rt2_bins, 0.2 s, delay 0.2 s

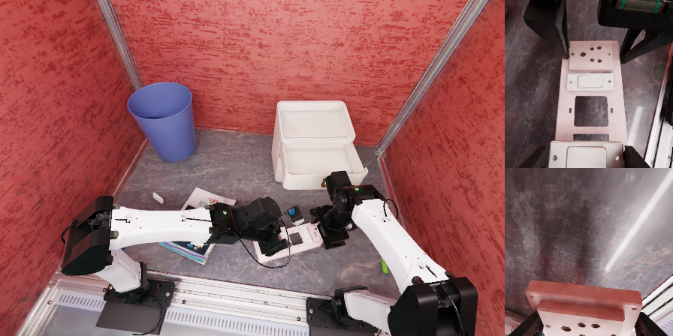R 197 -228 132, 4 17 -99, -93 -36 -9, 69. L 165 -114 166, 24 -67 -70, -93 -36 2, 56. Camera -114 -32 821, 62 4 -78, 10 -99 2

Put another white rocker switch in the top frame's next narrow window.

0 128 128 128 128 128 128 98 126 126 122 127 126 129 211
